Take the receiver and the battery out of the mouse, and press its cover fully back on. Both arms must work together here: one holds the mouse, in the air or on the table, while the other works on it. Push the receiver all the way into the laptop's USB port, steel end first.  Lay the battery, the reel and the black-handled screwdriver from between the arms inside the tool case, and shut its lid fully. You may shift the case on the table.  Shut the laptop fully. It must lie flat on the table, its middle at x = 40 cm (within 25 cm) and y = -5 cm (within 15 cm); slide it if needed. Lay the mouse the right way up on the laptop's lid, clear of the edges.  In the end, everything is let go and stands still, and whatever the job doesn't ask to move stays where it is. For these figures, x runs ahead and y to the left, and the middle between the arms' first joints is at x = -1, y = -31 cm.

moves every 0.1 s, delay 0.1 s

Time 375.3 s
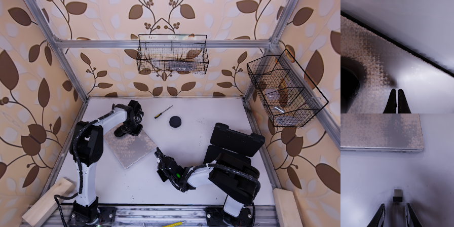C550 R483718342455568558579500562025 L447714386503599514593502462000

hold
hold
L500503500
L500506499
L500508499
L500509500
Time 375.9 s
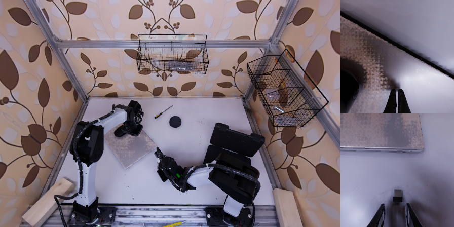C550 R483718342455568558579500562025 L446715387503599514593503463000

L500508501
L501508501
L501508501
L501508501
L501508501
L501508501
L501508501
L501508501
L501508501
L501508501
L500508501
L501508502
L501508501
L501508501
L501508501
R500500502500501500500 L501508502
R500501503 L501508501
R500501505501502500500 L501508501
R501502506500503500500 L500508501
R501502506500503500500 L500508502
R501503505 L501508501
R502505504 L501508501
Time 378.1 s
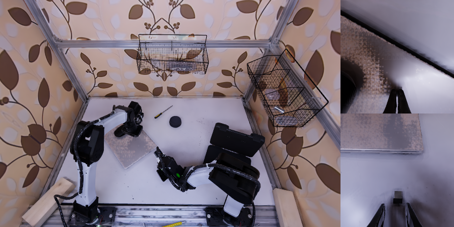C550 R482717343454567558579500562025 L446716386503599514593503463000

R502507503 L501508501
R502509503 L501508501
R501508502 L501508501
R501507502 L501508501
R501506502 L501508501
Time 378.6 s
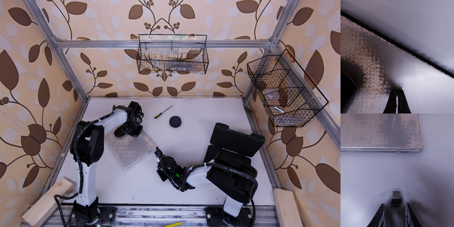C550 R482719343456568559580499560025 L446716386503599514593503463000

R501507502 L500508502
R502508501 L501508501
R502507500 L501508501
R502506500 L500508501
R503506500 L500508501
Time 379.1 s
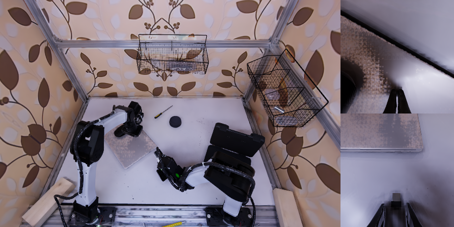C550 R482719344455567559580500560025 L446716386503599514593503463000

R503506499 L500508501
R503506499 L501508501
R503506499 L501508501
R503505499 L500508501
R503504499 L500508502
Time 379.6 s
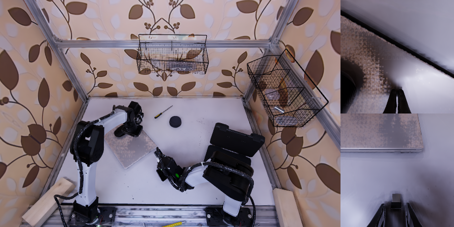C550 R482720344455567560580500560025 L446716386503599514593503463000

R503503499 L501508501
R503503499 L501508501
R503503499 L501508501
R502503499 L501508501
R502503499 L501508501
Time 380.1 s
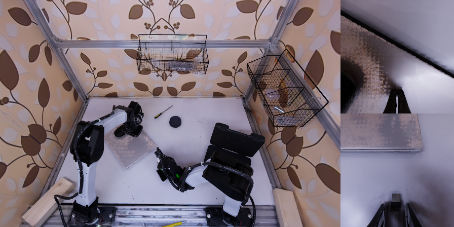C550 R482720344455566560580500560025 L446716386503599514593503463000

R502503498 L501508501
R502503498 L500508501
R502502499 L501508501
R502502499 L501508501
R502503499 L501508501
R502502499500500499493 L501508502
R502502499500500499493 L501508501
R502502499500500499486 L501508501
R502502499500500499488 L501508501
R502502499500500499491 L501508501
R502502499500500499492 L501508501
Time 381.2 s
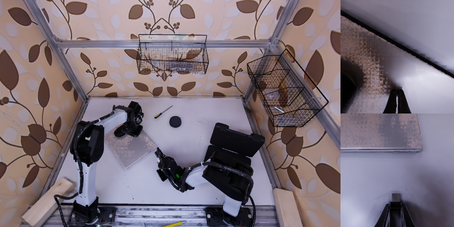C550 R482720344455566560580500560012 L446716386503599514593503463000

R502502499500500499495 L501508501
R501502499499500499495 L501508502
R501502499 L500508501
R501502499 L501508501
R501502499 L501508501
R501502499 L500508501
R501502499 L501508502
R501502499 L501508501
R501502499 L501508501
L501508501
L501508501
L500508501
L500508501
L501508501
L501508501
R499501498 L500508501
R498501498 L501508501
R498500498504499502490 L501508501
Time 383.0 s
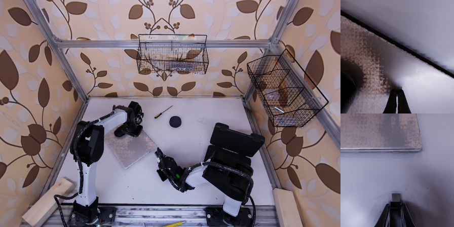C550 R482720344455566560581501559012 L446716386503599514593503463000

R499500498508499505490 L501508501
R501501498511500508490 L501508501
R501501499513500509490 L501508501
R499495499511499506490 L500508501
R499490500507499503490 L501508501
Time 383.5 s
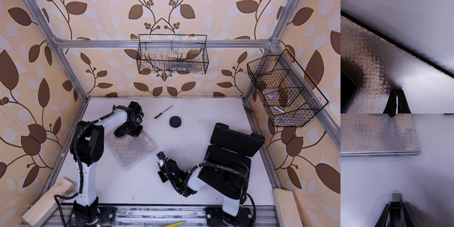C550 R482720344451557566581502558012 L446716386503599514593503463000

R499486500504499501490 L501508501
R500483500503499500490 L501508502
R493485507503499501490 L500508501
R485486516503498503490 L501508501
R477487522504498504490 L501508501
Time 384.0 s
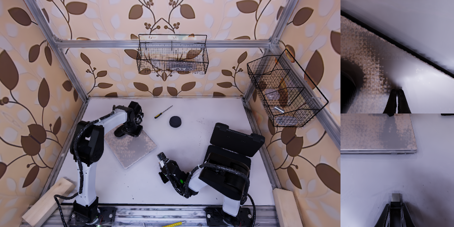C550 R484720344453558567581499558012 L446716386503599514593503463000

R475488524504497505490 L501508501
R477488518504496505490 L501508502
R479490514504496505490 L500508501
R481490512503496505490 L501508501
R481491512503496505490 L501508501
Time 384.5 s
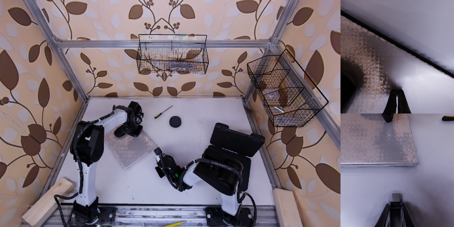C550 R479720351454557568582498558012 L446716386503599514593503463000

R483492510503496505490 L501508501
R484493509503496504490 L501508501
R485494507503496504490 L501508501
R486495507503496504490 L501508501
R487496507502497504490 L501508501
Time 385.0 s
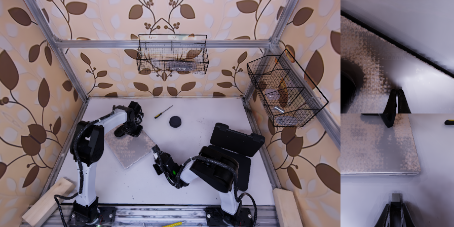C550 R476720354452556568581499558012 L446716386503599514593503463000

R489496505502497503490 L501508501
R490496503502497503490 L500508501
R492497501502497503490 L501508501
R492496501502497503490 L501508501
R492496501502497503490 L501508502
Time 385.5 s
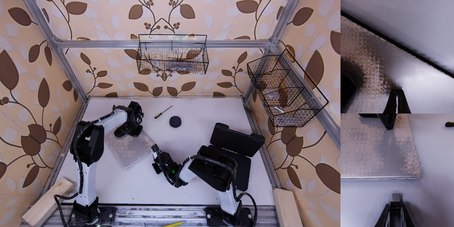C550 R475720355452555568581499558013 L446716386503599514593503463000

R492496501502497502490 L500508501
R493497501501497502490 L501508501
R494496501501497502490 L501508501
R496497500 L501508501
R497497500 L500508501
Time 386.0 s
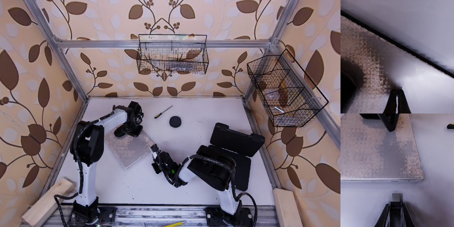C550 R474720356450554568580499559013 L446716386503599514593503463000

R497497500 L501508501
R498497500 L501508501
R498497500 L501508501
R498497500 L500508501
R499497500 L501508501
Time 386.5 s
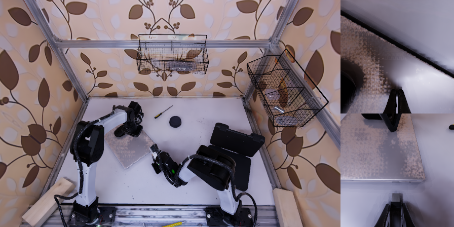C550 R473720355449554567580500560013 L446716386503599514593503463000

R499497501 L501508501
R499497501 L501508501
R499497501 L501508502
R499497501 L500508501
R499497501 L500508502
R500497501 L501508501
R498497502 L501508501
R498498503 L500508501
R497498505 L501508501
R496498506 L501508501
R496498506 L501508501
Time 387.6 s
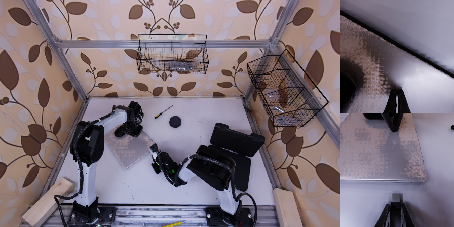C550 R473720355448554566579500561013 L446716386503599514593503463000

R498498505 L501508501
R500498504 L501508501
R500498504 L501508501
R500498504 L501508501
R500498504 L500508501
R500498503 L501508501
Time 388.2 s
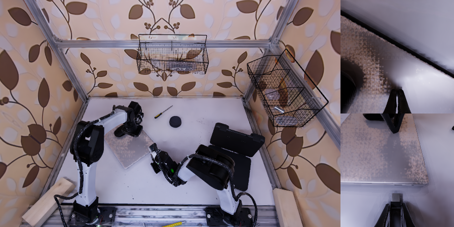C550 R472720356448554566579501561013 L446716386503599514593503463000

R500499502 L501508501
L501508501
L500508501
L501508501
L501508501
L501508501
R500499502 L501508501
R499499504 L501508501
R498499505 L500508501
R498499505 L501508502
R498499503 L501508501
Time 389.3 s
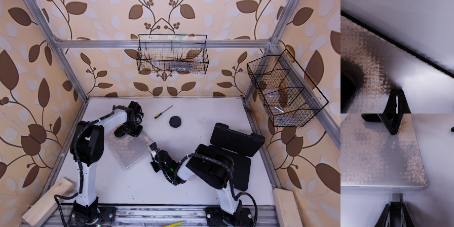C550 R471719358449554567579500561013 L446716386503599514593503463000

L501508501
L501508501
R501502499 L501508502
R501502499 L501508501
R501502499 L501508501
R501502499 L501508502
R501502499 L501508501
R501502499 L501508502
L501508501
L501508501
L501508501
L500508501
R500502499 L501508501
R500504499500498500490 L501508501
R500504499 L501508501
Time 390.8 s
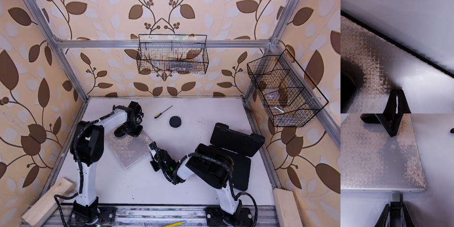C550 R471719358449554567579500561013 L446716386503599514593503463000

L500508502
R500502499 L501508501
R501502498 L501508501
R501502498 L500508501
R501502498 L500508501
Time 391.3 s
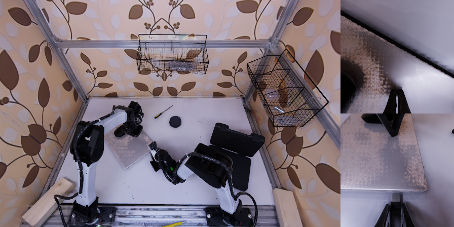C550 R471720358448553567579500562013 L446716386503599514593503463000

R501502499 L500508501
R501501499 L501508501
R501501499 L501508501
L501508501
R501502499 L501508501
R501502499 L500508501
L501508501
R500502500 L501508501
R499502501499500499490 L501508501
R498501502 L501508501
R497501504498500498490 L501508502
R497502504 L500508501
R497503504 L501508501
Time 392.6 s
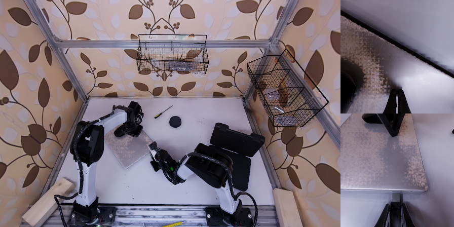C550 R471720359447553566578501562013 L446716386503599514593503463000

R498503503 L501508501
R498503503 L501508502
R498503504 L500508501
R498503504498500498490 L500508501
R498503504497500497490 L501508501
R498503505496500496490 L501508501
R498503505496500496490 L501508501
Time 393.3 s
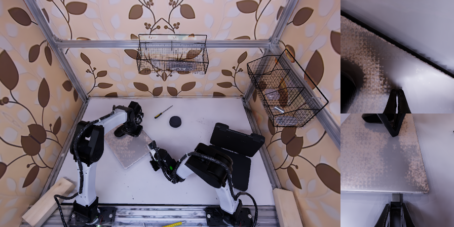C550 R470720359448554566578500562013 L446716386503599514593503463000

R498503505496500496490 L501508501
R498503505496500497490 L501508501
R498503505497500498490 L501508501
R498503505 L501508501
R498503505 L501508501
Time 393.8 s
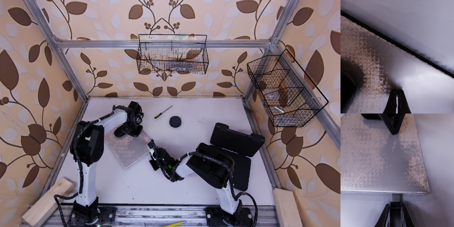C550 R470720359449557564578499562012 L446716386503599514593503463000

R498503505 L501508501
R498503505 L501508501
R498503505 L501508501
R498503505 L501508501
R498503505 L501508501
R498503505 L501508501
R498503505 L501508501
R498503505 L501508501
R498503505 L501508501
R498503505499501500490 L501508501
R499503504500502501490 L501508501
R499503504502502502490 L501508501
R500503503503503503490 L501508501
R499503504503502503490 L501508501
R498503504504502503490 L501508501
R498503505504502503490 L501508501
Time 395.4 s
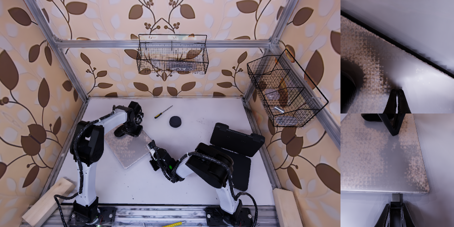C550 R470720359448555565578500562012 L446716386503599514593503463000

R498503505504502503490 L501508500
R498503504503502502490 L501508500
R499503503 L501508499
R499503503 L501508498
R499503503 L501508498
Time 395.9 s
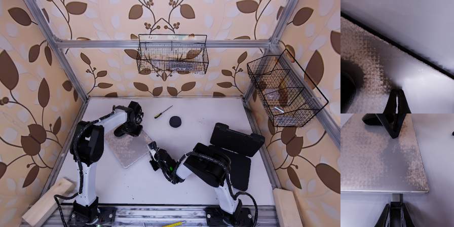C550 R470720360447551567579501562012 L446716387502599515593504463000

R499503503 L501508498
R499503503 L501508498
R499503503 L501508498
R500503503 L501508498
R499503502 L501508498
R500503503 L501508498
R500503503 L501508498
R500504502 L501508498
R499503503 L501508498
R499503503500501499490 L501508498
R499503503499501499490 L501508498
R499504503498501498490 L501508498
R499503503497501497490 L501508498
R499504503496501496490 L501508498
R499504503496501496490 L501508498
R499504503495501496490 L501508498
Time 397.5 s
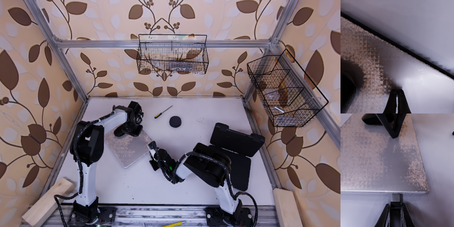C550 R470720360447552567579500562012 L446716387502599515593504463000

R499504503495501496490 L501508498
R499504503496501496490 L501508498
R499504503496501497490 L501508498
R499504504497501498490 L501508498
R499503504497501499490 L501508498
